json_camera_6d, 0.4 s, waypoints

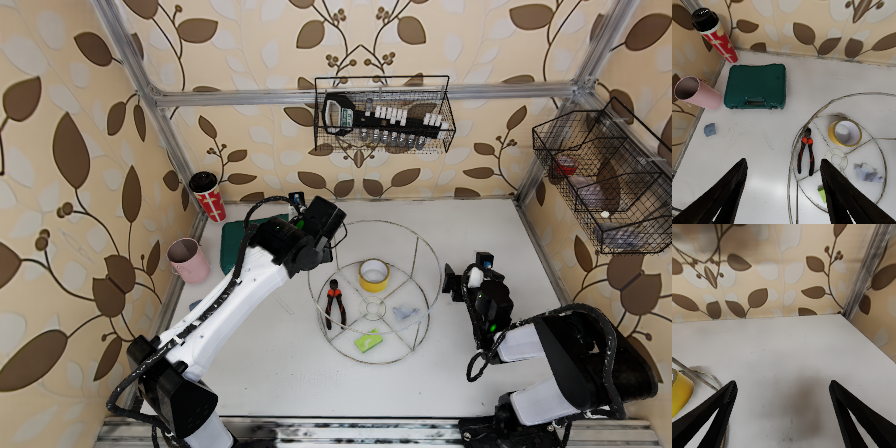R 345 119 890, 5 -58 81, 100 4 -4, 93. L -77 52 750, -14 2 99, 98 -12 14, 70. Camera 879, -4 -66 -75
{"right": {"position": [0.345, 0.119, 0.890], "rotation": [0.006, -0.814, -0.581, 0.999, 0.035, -0.039], "gripper": 0.093}, "left": {"position": [-0.077, 0.052, 0.750], "rotation": [-0.125, -0.992, 0.000, 0.982, -0.124, 0.141], "gripper": 0.070}}

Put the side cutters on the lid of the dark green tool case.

{"right": {"position": [0.344, 0.119, 0.890], "rotation": [0.006, -0.814, -0.581, 0.999, 0.035, -0.039], "gripper": 0.093}, "left": {"position": [-0.048, 0.049, 0.747], "rotation": [-0.101, -0.995, 0.010, 0.982, -0.099, 0.162], "gripper": 0.066}}
